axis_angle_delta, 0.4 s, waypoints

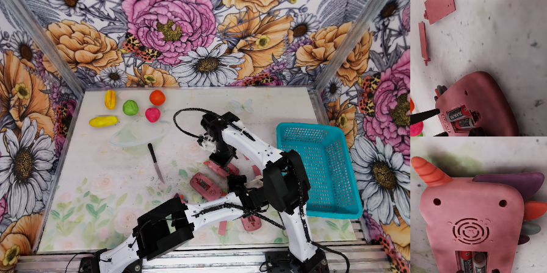R 344 -84 45, -12 -7 -99, 79 -62 -5, 20. L 291 -113 33, 76 9 -65, -64 -10 -76, 0. Camera 31 6 843, 48 -2 -88, -3 -100 1

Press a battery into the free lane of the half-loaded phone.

right position: -0.2 -0.2 0.0; rotation: -0.61 0.73 0.30 1.0; gripper: 2.0
left position: -0.5 0.6 -2.0; rotation: 0.65 0.74 -0.14 3.7
